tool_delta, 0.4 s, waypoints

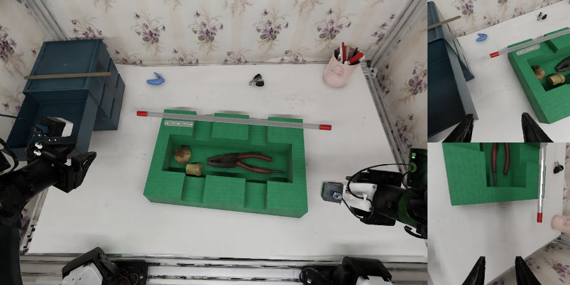R 277 545 172, -19 84 51, 14 -49 86, 32. L -324 505 252, 29 58 76, 90 10 -42, 50. Camera 748, -4 88 47, 100 4 0

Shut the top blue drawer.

R500500500500500500501 L425416467538522467501
